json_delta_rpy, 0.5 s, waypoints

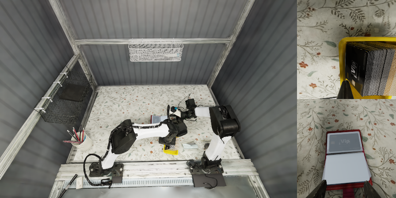R 330 -133 57, 13 80 -59, 98 -18 -2, 53. L 149 -73 65, 11 -2 -99, -22 -97 -1, 0. Camera -148 42 876, 64 -1 -77, -2 -100 -1

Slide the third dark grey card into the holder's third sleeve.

{"right": {"position": {"x": -0.1, "y": -0.1, "z": 0.0}, "rotation": {"roll": 0.0, "pitch": 0.1, "yaw": 0.0}}, "left": {"position": {"x": 0.3, "y": 0.2, "z": 51.5}, "rotation": {"roll": -0.1, "pitch": 0.0, "yaw": 0.0}}}
